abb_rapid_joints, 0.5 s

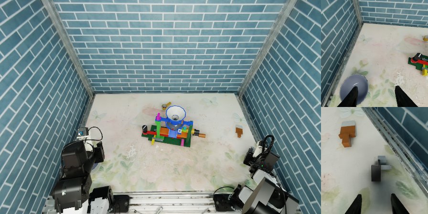R joints -42 61 11 7 -11 -11, 223 -458 48, 67 -33 -67, -44 -90 0, 42. L joints 10 27 53 -59 -1 0, 180 337 281, 82 15 -55, 18 -98 -1, 56. Camera -126 62 903, 64 -1 -77, -1 -100 1
T_ROB_R: MoveAbsJ [-41.7,60.6,10.5,7.2,-11.3,-10.8], vmax, fine, tool0;
T_ROB_R: g_MoveTo 42.3;
T_ROB_L: MoveAbsJ [9.6,27.1,52.7,-58.5,-0.7,0.1], vmax, fine, tool0;
T_ROB_L: g_MoveTo 55.8;

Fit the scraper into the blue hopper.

T_ROB_L: MoveAbsJ [9.6,28.0,53.2,-56.1,-1.2,-0.1], vmax, fine, tool0;
T_ROB_L: g_MoveTo 56.2;
